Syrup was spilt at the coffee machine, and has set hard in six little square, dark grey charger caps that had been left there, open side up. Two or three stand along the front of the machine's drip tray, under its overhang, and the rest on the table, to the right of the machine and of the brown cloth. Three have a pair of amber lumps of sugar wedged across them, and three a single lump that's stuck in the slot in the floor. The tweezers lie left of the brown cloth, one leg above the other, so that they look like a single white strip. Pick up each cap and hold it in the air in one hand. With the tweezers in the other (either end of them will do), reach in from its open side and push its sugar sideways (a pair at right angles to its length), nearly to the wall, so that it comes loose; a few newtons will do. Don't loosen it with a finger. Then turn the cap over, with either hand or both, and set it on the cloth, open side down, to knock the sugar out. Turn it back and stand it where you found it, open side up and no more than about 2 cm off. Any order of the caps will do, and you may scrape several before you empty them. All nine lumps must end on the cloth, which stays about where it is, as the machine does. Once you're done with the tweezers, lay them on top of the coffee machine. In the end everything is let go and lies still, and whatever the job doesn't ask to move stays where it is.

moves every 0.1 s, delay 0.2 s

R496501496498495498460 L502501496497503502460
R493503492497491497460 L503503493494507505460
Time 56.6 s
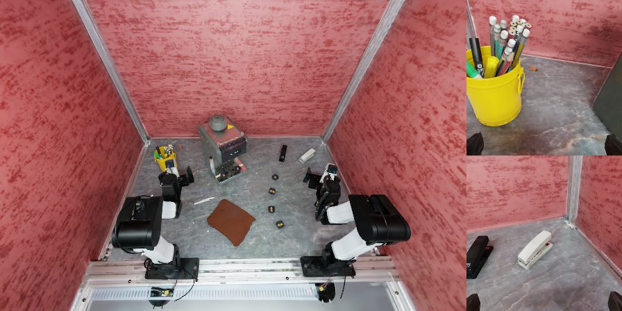C550 R607680381526516595597501474094 L437682385487526596598492516095

R482507481493478493474 L508506483486515511460
R475511472489468489494 L511508474479523516472
R465515466486458486500 L517514466471530521481
R455520463483450484500 L521520463466535523494
R448529460479446484500 L525526460462538524500
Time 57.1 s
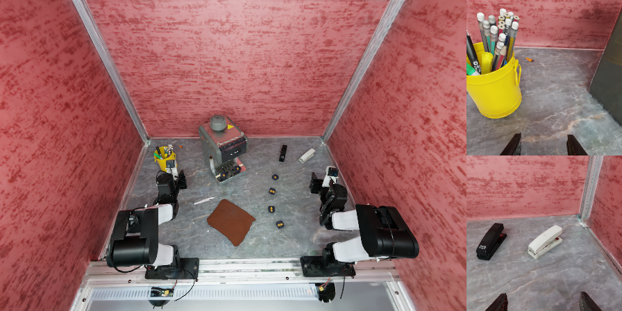C550 R605680376513518598599496487051 L437682381493534594600500507034

R445535455476444484500 L526532454459539525500
R444534452476443485500 L526533450459539525500
R446530449477443486500 L525530447459539525500
R448529444477443487500 L527529448459539524500
R449528440477444487500 L527529448459538525500
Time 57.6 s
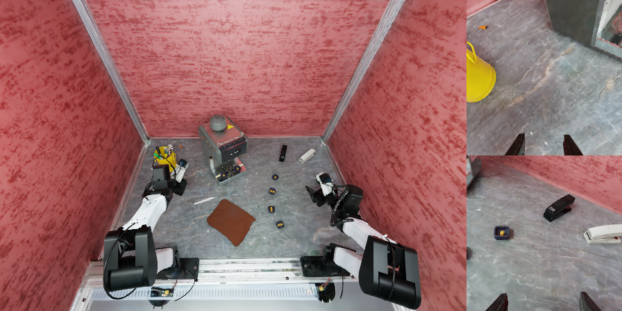C550 R592684363462539584583474550050 L444685370513571570588524459028

R451527436477445488500 L525526452461536525500
R451523433477445488500 L524523456463534526500
R455519432478447489500 L523518467468529523500
R461516435479450487500 L522515475472525521500
R471514441480458488500 L514510482479517516500
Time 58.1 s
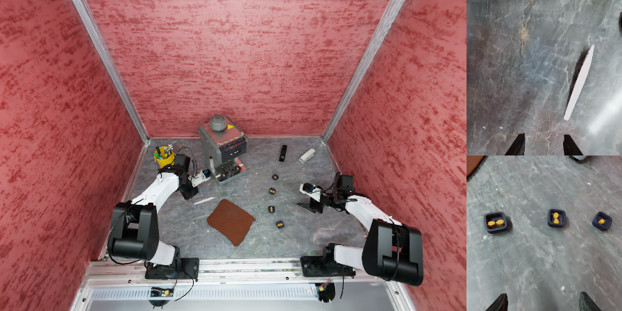C550 R577691348433566535527477594050 L458694358512596525551515416028

R479511448481464489500 L508506485484512512500
R489507459484475491500 L499501486489506508500
R494504468487483493500 L496498488492503506500
R499500476490491496500 L496498490494502504500
R500499481491495498500 L497498491495501503500
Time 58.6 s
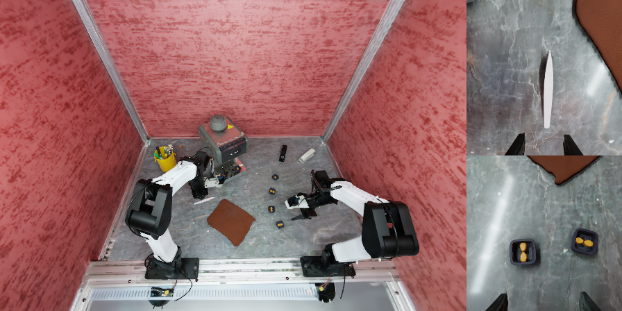C550 R566696334438578492476491597050 L465698356501600505532504405028

R501498485492498499500 L498499492495501503500
R501497486492499499500 L498499492495501502500
R500497487492499500500 L499499493496501502500
R500497487492499500500 L499499495497501501500
R500497488493499500500 L499499496
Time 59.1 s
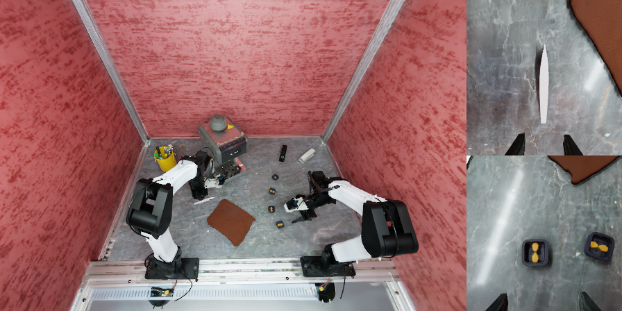C550 R565697332441580488471493595050 L464698355499600502532502405028

R500498490494500500500
R500498492496500500500
R500499496
hold
hold
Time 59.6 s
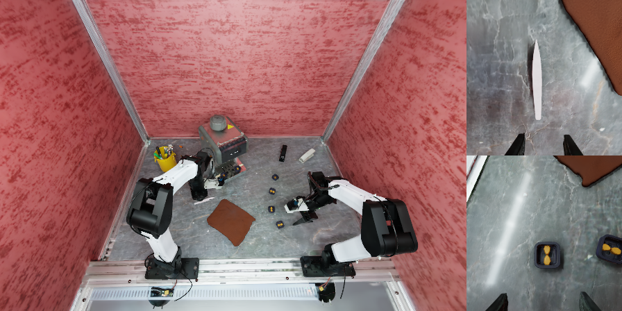C550 R566696329441579482470499595050 L464697354498600499531500405028

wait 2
L499508502500500502500
L498515504499500505500
L497525505498499508500
L497532506498499509500
L498529506500499507500
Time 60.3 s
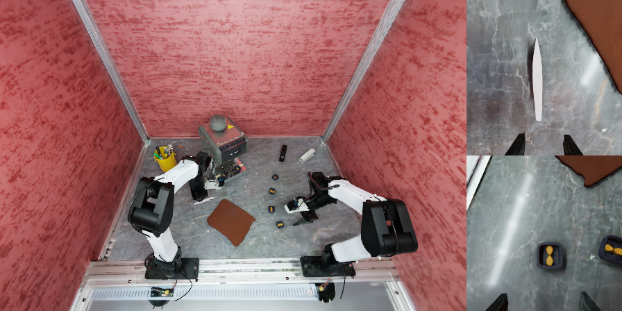C550 R566696328441579482470500595050 L464698354496600499530500405028

L499524505502498504500
L499520503502498502500
L499519501502498502500
L499518500
L499517499
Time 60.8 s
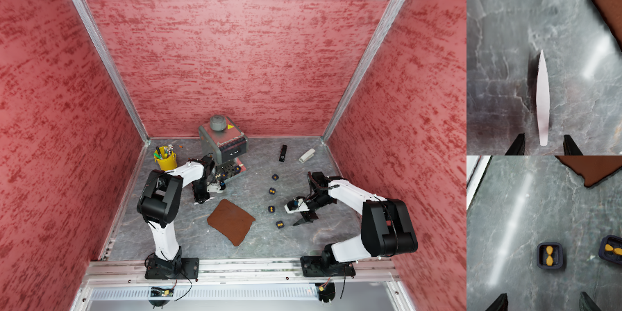C550 R566696328441579482470500595050 L464709355489599496529499404028

L499512499
L500509499
L500506498
L499506497
L499506496
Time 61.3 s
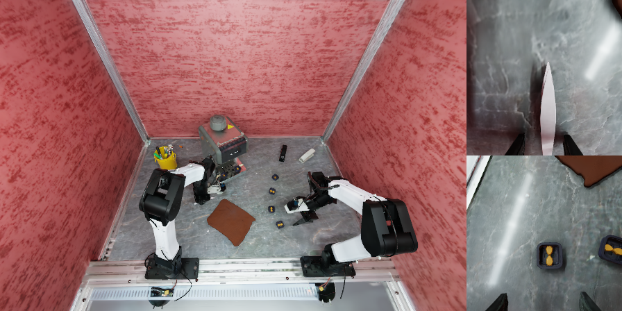C550 R566696329441579482470500595050 L463712356489599497529500404028

L499506496
L499505496
L499504497
L499504497
L499504497
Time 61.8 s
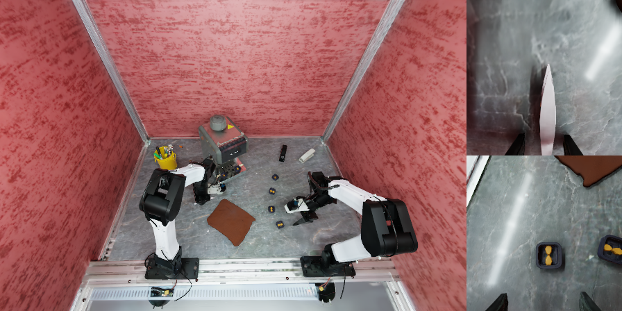C550 R566696329441579482470499595050 L463712356488599497530501405028

L499504497
L499504497
L499504497
L499504497
L499504497
L499504497
L499504497
R495506506501502501507 L499504497
R490513513503504501507 L499504497
R486520511503504501500 L499504497
R483525505501504501500 L499504497
R486525500500504501500 L499504497
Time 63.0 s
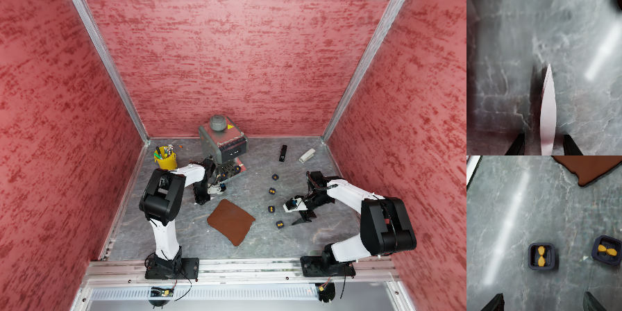C550 R565697330441579484470498595056 L463712356488599497531501405028

R488521499499503501500 L499504497
R490519499500503501500 L499504497
R490519498499503502500 L499504497
R492518492497502501500 L499504497
R494515488496501501500 L499504497
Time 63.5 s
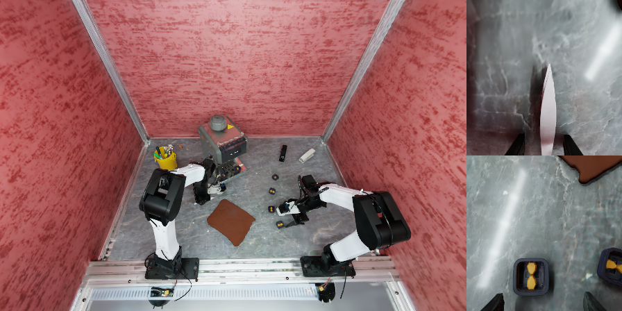C550 R559706331442580485470496595056 L463712356488599497531501405028

R496509490497500501500 L499504497
R498505493 L499504497
R499503495 L499504497
R499502495 L499504497
R499502495 L499504497
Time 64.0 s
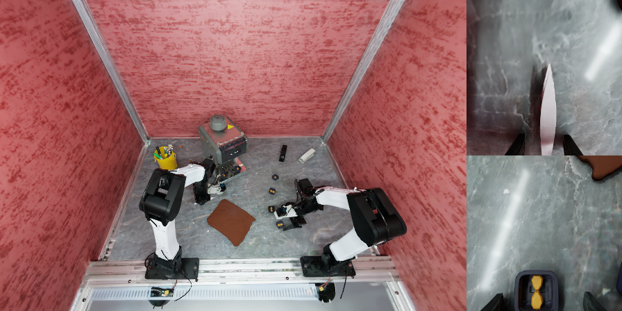C550 R558710329442580483470498595056 L463712356488599497531501405028

R499502494498502501500 L499504497
R499502495 L499504497
R499501496 L499504497
L499504497
L499504497
L499504497
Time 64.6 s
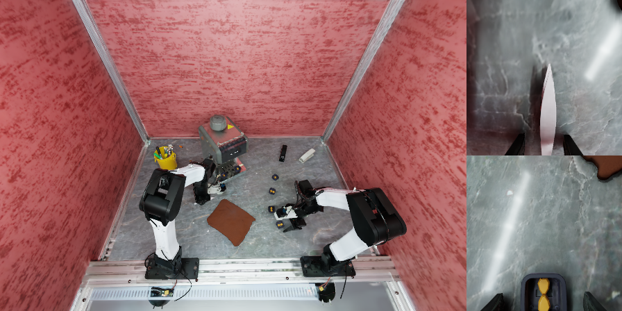C550 R558711327441579482471500596056 L463712356488599497531501405028

L499504497
L499504497
R500499500500499500488 L499503497499500500490
R500499500500499500488 L499502497499500500490
R500499500500499500469 L499502499499500500476
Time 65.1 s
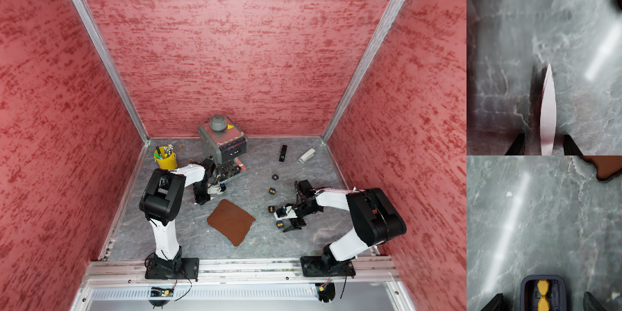C550 R558711327441579482472500596054 L464712356488599497531501405026

R500499501500499500476 L499502499499500500481
R500499500500500500487 L499502499499500500492
R500499500500500500492 L499502499499500500492
R500499501500500500492 L499502499499500500492
R500499501500500500492 L499502499
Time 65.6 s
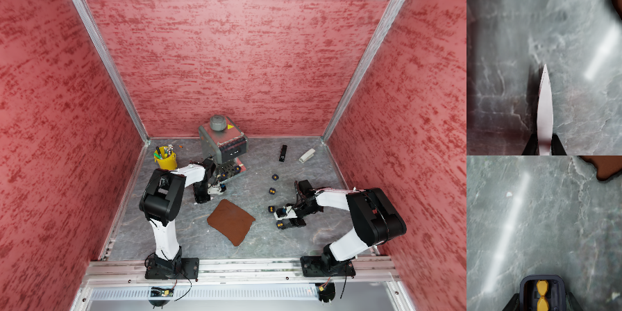C550 R558711327441579482472500596030 L464712355488599497531501405009

R500491500 L499493499
R500483501 L499484499
R494470506500504501490 L503465498500499497492
R489462509498509502490 L506446497501498493492
R475465516494521503490 L519438497505495482492
R464471523490532505490 L530438494507491471492
R453476532488542507490 L540447487507488460492
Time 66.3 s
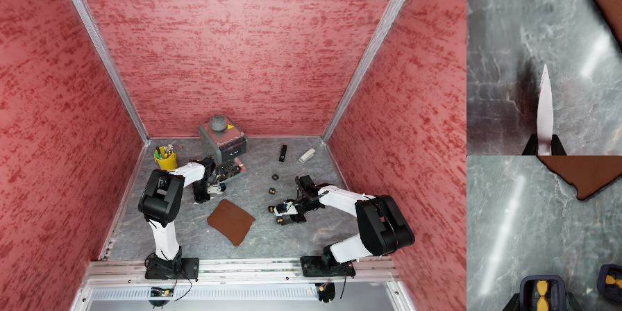C550 R555702330439578487475497597030 L464707354490599495531499405008

R448476545488550509490 L548456482506486453492
R447475552490554510490 L554460481506485448492
R449475556491556509490 L560457488509485445492
R457476556494552508490 L563451494512485443492
R463475555496547508490 L564446497513484442492
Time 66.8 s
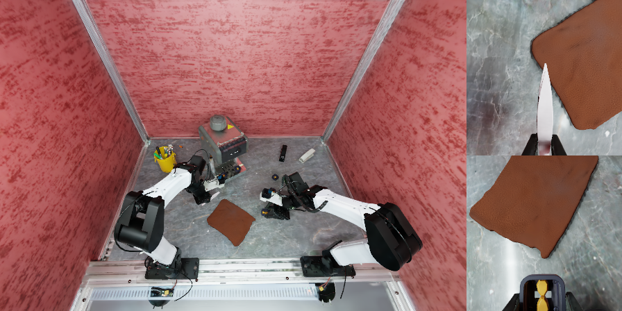C550 R537694335433574502517513598030 L476694347533594505545489411008

R474480549499538507490 L564441500515484441492
R483485541501530506490 L563436502516485441492
R491489532503521504490 L559433505517486443492
R494490526505514503490 L554428509518486445492
R495490522506509503490 L550430516518488451492
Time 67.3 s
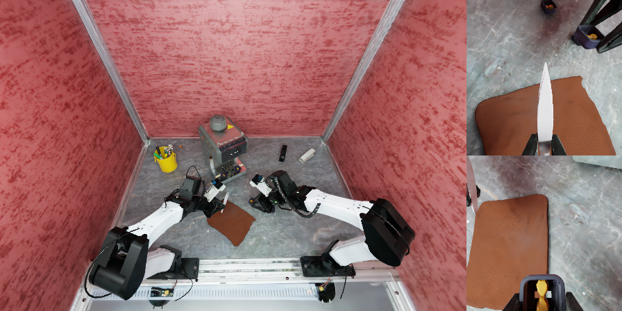C550 R525689344435573521552522582030 L493689340573564524553470421008

R495491520506507503490 L547433519518489456492
R495491519507505503490 L537441524516490465492
R495491519507505503490 L528445526516492473492
R495491516507504503490 L517445523517493479492
R496492513505503502490 L509448517516495484492
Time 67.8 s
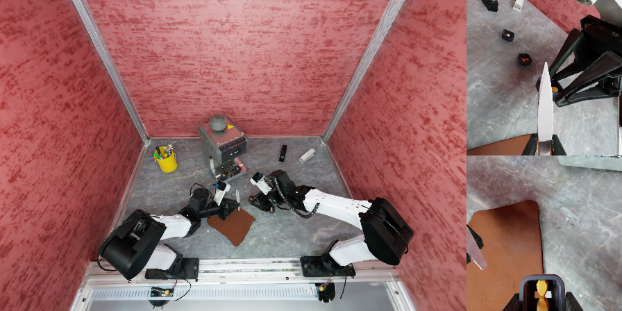C550 R525689347437573526560523577030 L509685342588531537548452426008

R497494508503501502490 L506454512514497488492
R498497504 L505463509512499491492
L505467507511500492492
R500502498 L505468507511500493492
R501502497 L504472506509500494492
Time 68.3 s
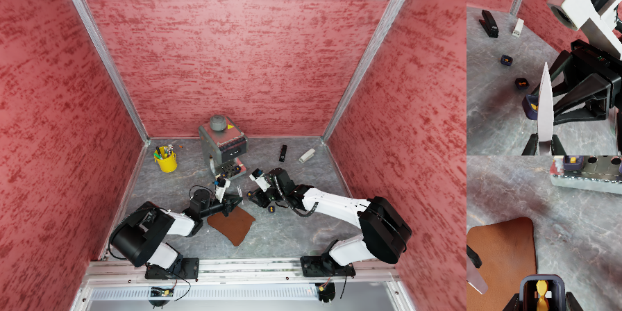C550 R523687351436570532561521576030 L511679345588519543547452426008

R501502497 L503478504507500495492
R501502497 L501487501504500497492
R501502497 L500495500
R501502497
R501502497
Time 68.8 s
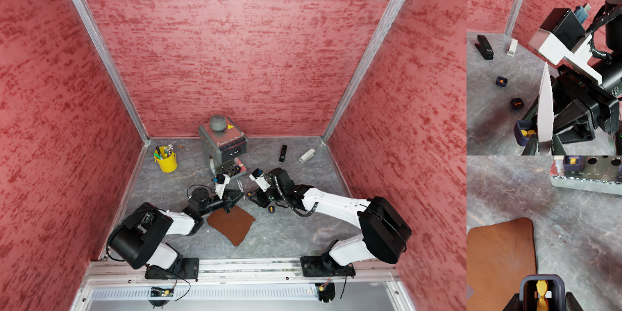C550 R523686351436570532561521576030 L512672347589510544544457421008

R501502497
R501502497 L500502500
R501502498 L500502500
R501502498 L500502500
R501502498 L500502500
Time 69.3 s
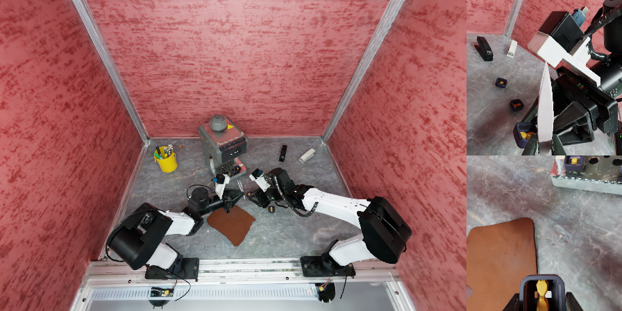C550 R523686351436570532561521577030 L512671347589510544544457421008

R501502499 L500502500
R501502499 L500502500
R501502499 L500502500
hold
hold
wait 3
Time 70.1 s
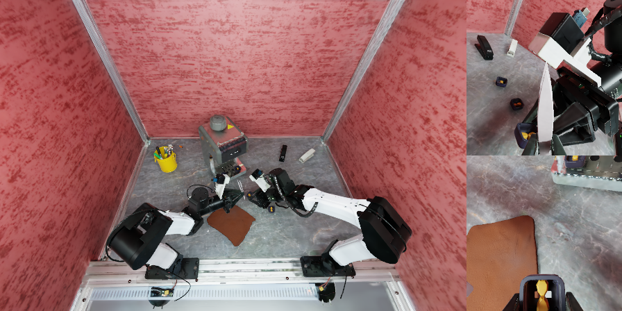C550 R523687350436570531561521577030 L512672347589510544544456422008

L504496502
L507492503
L511492509
L511494513
L512501516
L513510517
L512516513498500502492
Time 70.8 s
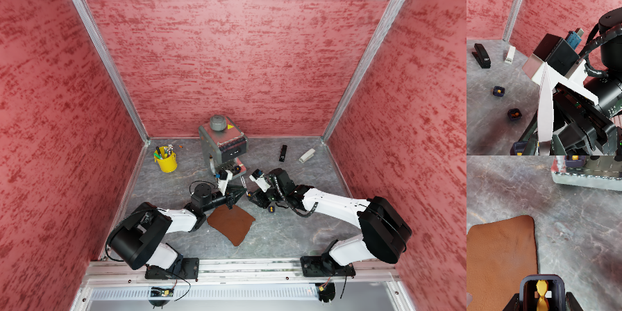C550 R523687350436570531561521576030 L515668349589508544543457421008

L511516510
L508514505
L507512502
L505511500
L504510499502500498492
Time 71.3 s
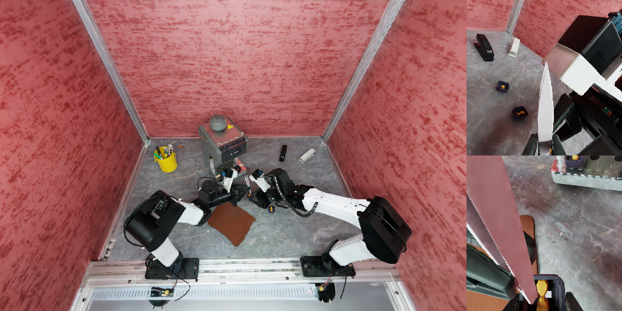C550 R523687350436570531561521576030 L520674354589513544545455423008

L502510498
L500510498
L499510498
L498510497
L497509497
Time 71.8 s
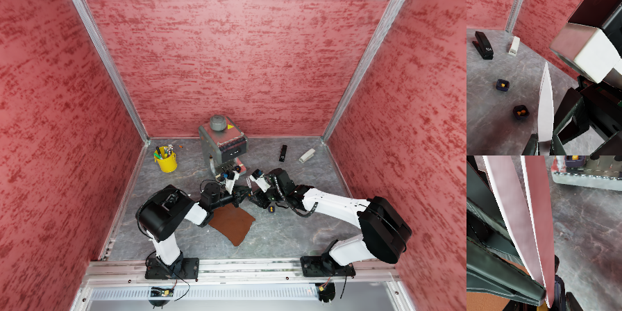C550 R523687350436570531561521576030 L522678355589511544544456422008

L497507496
L497507496
L497507496
L497508496
L497509496
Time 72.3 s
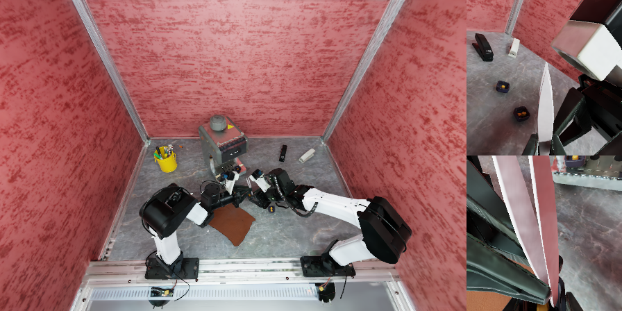C550 R523687350436570531561521576030 L522678355589510544544457421008

L498508497
L499504498
L499502499
L500502499
L500502499
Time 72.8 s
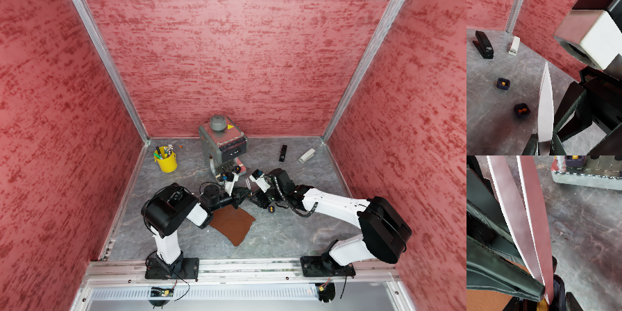C550 R523687350436570531561522576030 L521680354589510544544456422008

L500502499
L500502500
L500502500
L500502500
L500502500
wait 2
R501499502501501500490 L500501500
R503499504
R505499506501503500490 L500500500
R507499508501503500490 L500499500
R509499510501504500490 L500498500
R511499512501505500490 L501498500
R511499512501505500490 L501498500
R509498511501505500490 L501496500
R506497509501504500490 L500497501
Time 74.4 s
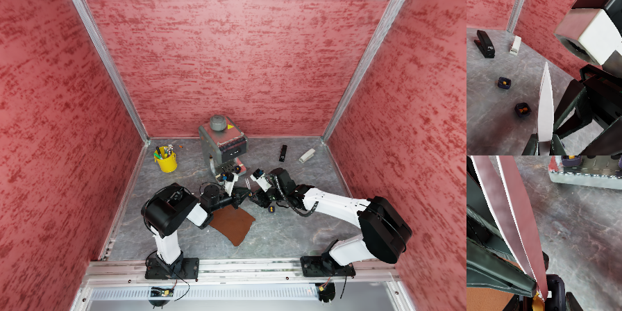C550 R524687351436570531561522576030 L521680354589511545545456422008

R505497508501503500490 L500497501
R505497508501503500490 L500497501
R505497508501503500490 L500497501
R505497508501503500490 L500497501
R505497508502503500490 L500497501
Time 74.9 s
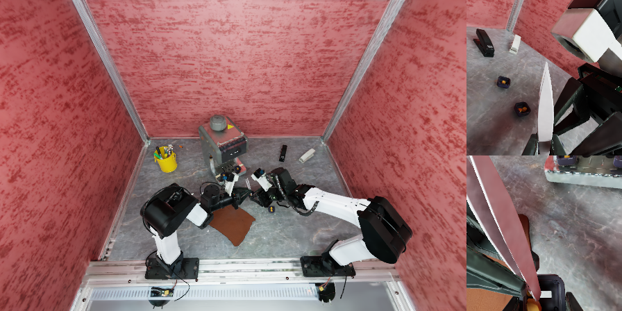C550 R525688351436570532562522575030 L521680354589511544545455422008

R505497508502503500490 L500497500
R504498507502503499490 L500497500
R504498507502503499490 L500498499
R504498506502503499490 L500498499
R504498506502503499490 L500498499
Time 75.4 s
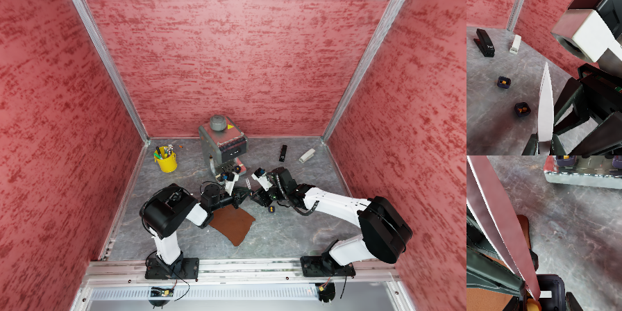C550 R525687352436570532562523575030 L521679354589511545545456422008

R503498506502503499490
R503499506501503499490
R503499505
R503499505
R503499505
R503500504
R503500504
R503500503 L501501498
R503501503 L501501498
R503501503 L501501498
R503501502 L500501498
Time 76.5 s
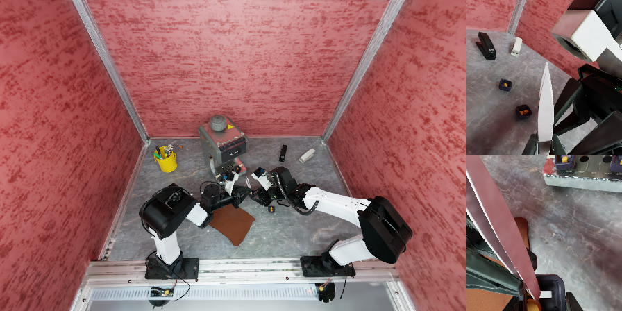C550 R525687352436570532562523575030 L521679355588511546545456422008

R503501502 L500501498
R503501502 L501501498
R503501502 L501501497
R503501502 L501501498
R503501502 L500501498
R503501502 L500501498
R503501502 L507500504499501499492
R503501502 L513500509
R503501502 L511494512497500496492
R500502498 L508491511495499494492
R494502492498496501490 L501488509491498492492
R491501489497494502490 L498483511490497489492
R491501489497494503490 L498484509492497490492
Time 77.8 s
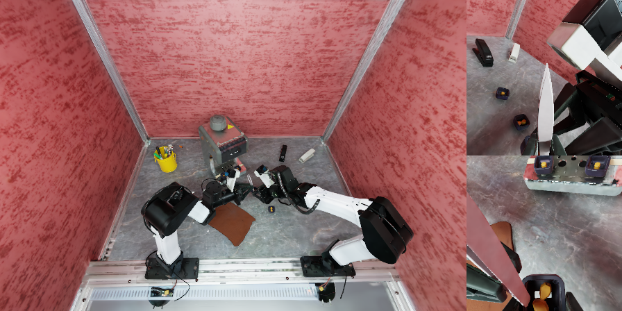C550 R528687356441571539568518571030 L523676357589508545544454422008

R490501489497494503490 L499485508496498492492
R490501489497494503490 L500486507499498494492
R491501490498494502490 L500486507501498495492
R492501491498495502490 L500486507502498496492
R494501492498496502490 L500486507502497496492
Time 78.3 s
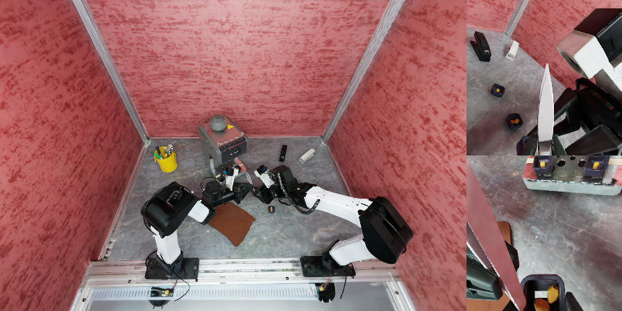C550 R528687356441571539568518571030 L523676358589507545541445427008

R495501493498497501490 L500487507503497497492
R497502495 L500490507502497498492
R499502497 L500494505
R500502499 L499499504
R501502500 L499501503
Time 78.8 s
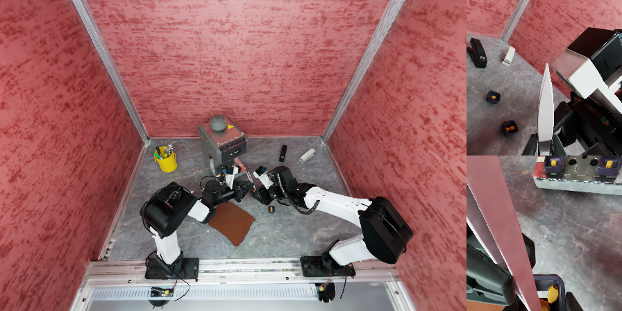C550 R527686354438570536565521573030 L524672358589504545539444427008

R501502500 L499503502
R501502500 L500503501
L500502500
L500502500
L500502500
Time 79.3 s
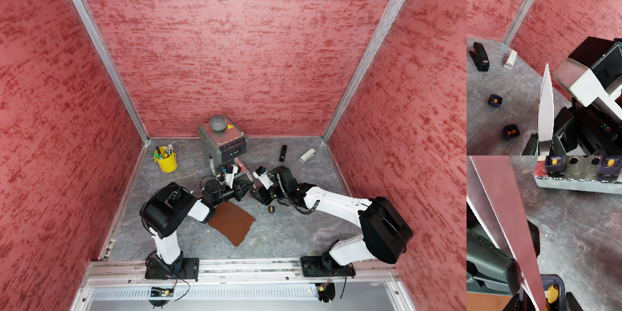C550 R527687354438570535565521573030 L523671359588503547540445427008

L500502500
L500502500
hold
hold
hold
hold
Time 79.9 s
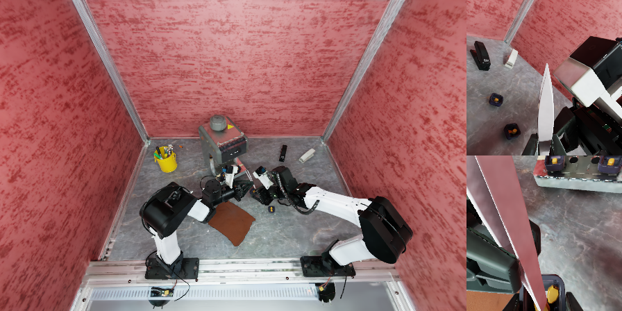C550 R527687354438570535565521573030 L523672360588504547541444428008

hold
R501506499501499500490 L497496495
R500512497501497500490 L492493491500501499492
R510515488503488498490 L478492482503501503492
R519513481505478497490 L466498474504502507492
R531510470508465496490 L463505471505503511492
R540507461510455496490 L467510472505505512492
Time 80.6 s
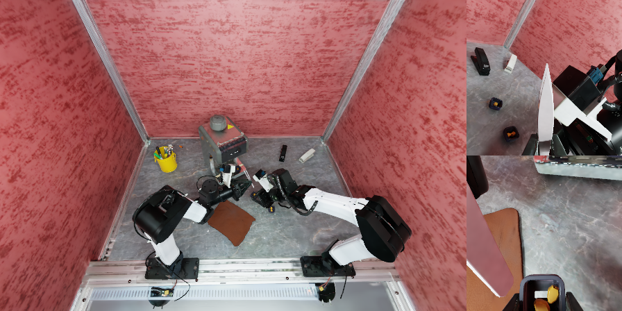C550 R528692351439573531562520576030 L519668358588502548541446427008

R544508450511446495490 L478517477502506512492
R544511441510441495490 L486521480500506511492
R541514438508442495490 L494521485498505508492
R538513440507445496490 L498520488497504506492
R529518450505455498490 L499517491497503504492
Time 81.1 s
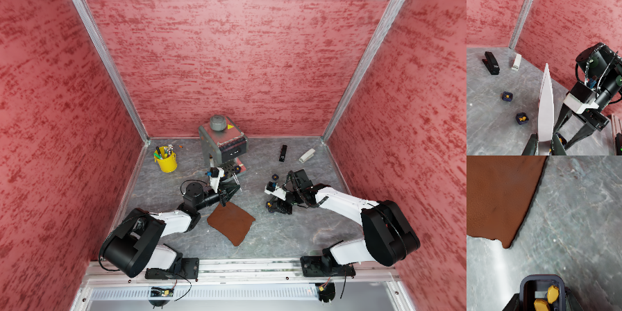C550 R547697342437577508520506598030 L508665351588505547545457422008

R521523461503464500490 L499514493497502503492
R511522474502477502490 L499512494497502502492
R505520480500486503490 L499512494498502502492
R502513487499493503490 L500510495
R500509494500496503490 L500506497
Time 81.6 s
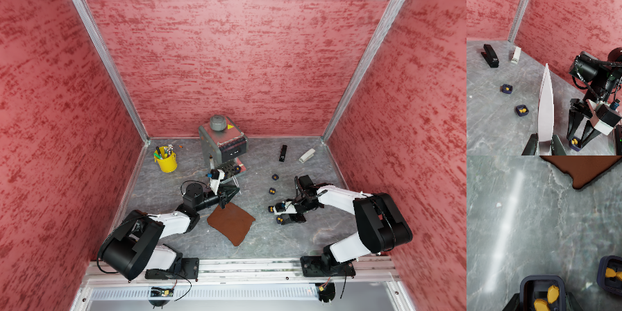C550 R557706331442581486477500597030 L508667349589508546545457422008

R499507496499498503490 L501503499
R499506495498500503490 L501502500
R499504495498500503490 L500502500
R500502494498500503490
R499500494497500503490
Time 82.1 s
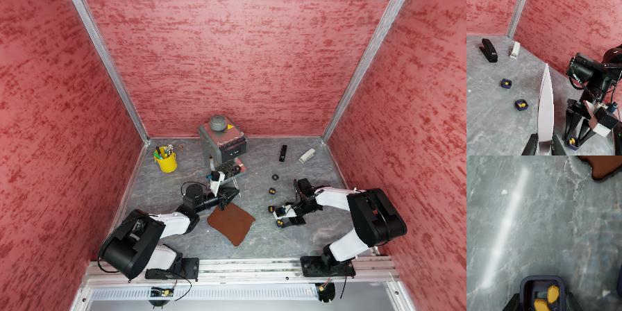C550 R558711329443581484470498596030 L508669348589510544544456421008

R500500494497501502490
R500500493497501502528
R500500493497501502528
R500499494497501502520
R499498496497500502500
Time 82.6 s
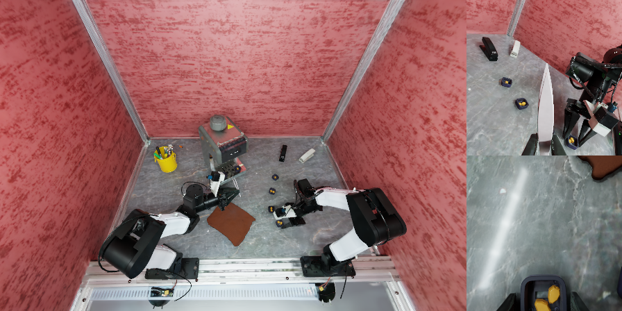C550 R558711329442580484470497595037 L508670348589511544544456422008

R499498496
R499499496
R500499497
R502491499
R505484500
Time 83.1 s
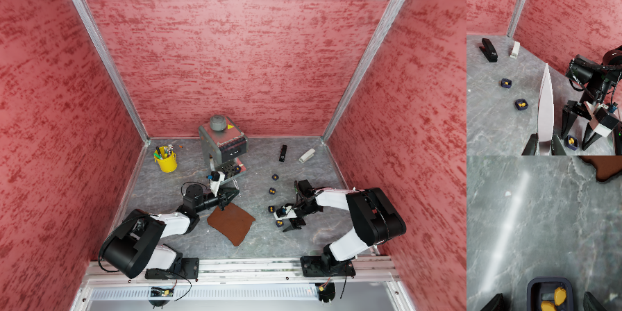C550 R558711328441579483471499596057 L508669348589510544544456421008

R507473503500501500500
R507464507
R504469507503508500500
R500479505502515500500
R496490504501528501500
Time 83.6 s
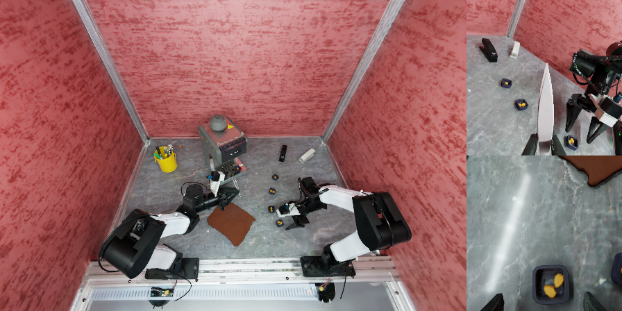C550 R560705329440578483473500596057 L508669348589510544544457421008

R492497508500540502500
R489499516502548503500
R487497526504553503500
R489496534505557503500
R491495538505561503500
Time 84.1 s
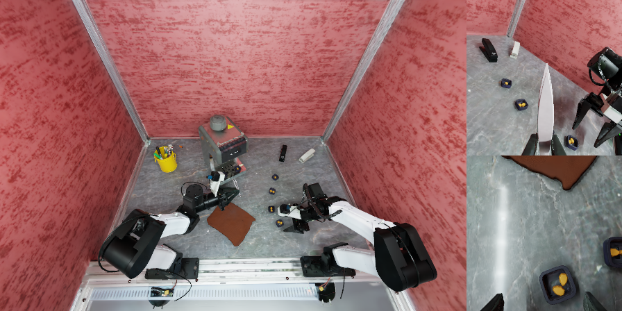C550 R558702325437578504507500600057 L508669348589510544544457421008

R493493542507564504500
R495490543508566505500
R498487544511569506500
R499485544513570507500
R500482543515569508500
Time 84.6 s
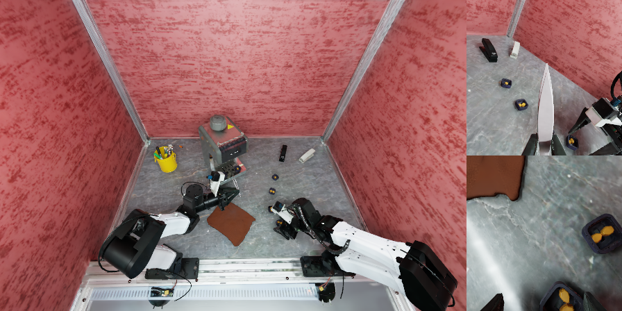C550 R552706327454581535560499580057 L508669348589510544544457421008

R497475544518568510500
R496473540518560511500
R498474533518552511500
R502478526516540509500
R503481520514530507500
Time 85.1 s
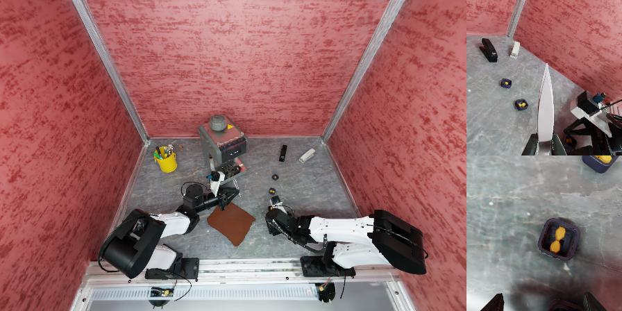C550 R549708334490580559596493526057 L508669348589510544544457421008

R502482515513520505500
R500483513512513504500
R498483512511508504500
R497484512511506503500
R495484513511505503500
